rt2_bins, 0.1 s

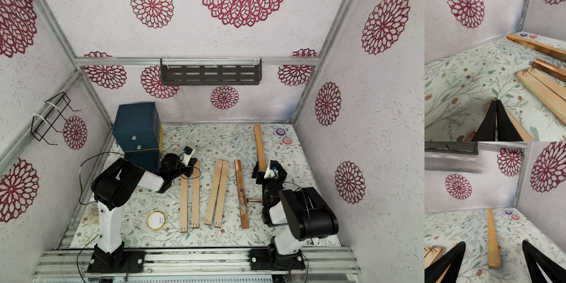R 350 -316 143, 98 -18 -7, -18 -98 1, 94. L 434 26 59, 70 -61 -38, -66 -75 -1, 0. Camera -111 -55 872, 64 -1 -77, -1 -100 0

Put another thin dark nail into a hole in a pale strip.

0 128 128 128 128 128 128 0 128 128 128 128 128 128 255
